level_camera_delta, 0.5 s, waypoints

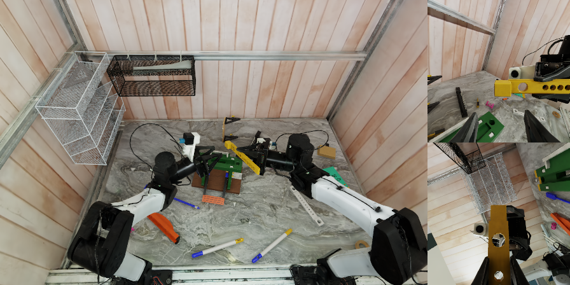R 89 606 449, -94 10 31, -2 93 -37, 23. L 7 633 472, 86 -6 50, 46 -33 -83, 52. Camera 887, 0 78 63, 100 0 0

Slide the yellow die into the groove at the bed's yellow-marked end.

R498504502499500499477 L501501501500500500501
